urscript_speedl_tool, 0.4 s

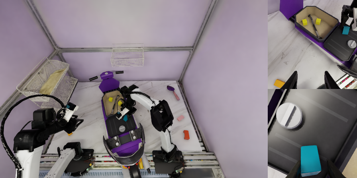R -64 744 381, -25 93 -27, -75 -1 67, 44. L -330 595 285, 36 69 63, 86 1 -51, 41. Camera 869, -1 76 65, 100 1 0

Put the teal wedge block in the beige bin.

speedl(in_tool([0.001, 0.000, -0.001, 0.00, -0.01, 0.00]), a=5) # right
rq_move(134) # right
speedl(in_tool([0.001, -0.001, -0.001, 0.00, 0.00, 0.00]), a=5) # left
rq_move(139) # left
